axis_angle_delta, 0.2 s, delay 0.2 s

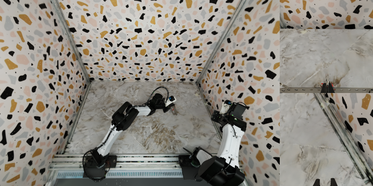R 224 -452 205, 58 -30 -75, -46 -89 0, 13. L 376 -212 115, 23 -94 -26, -97 -21 -12, 2. Camera -144 77 874, 64 -3 -76, -1 -100 3

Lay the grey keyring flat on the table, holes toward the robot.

right position: 1.3 -0.2 -0.1; rotation: -0.28 -0.58 0.76 3.9; gripper: 1.3
left position: 2.2 -2.9 1.3; rotation: 0.00 0.45 0.89 17.9; gripper: 0.0
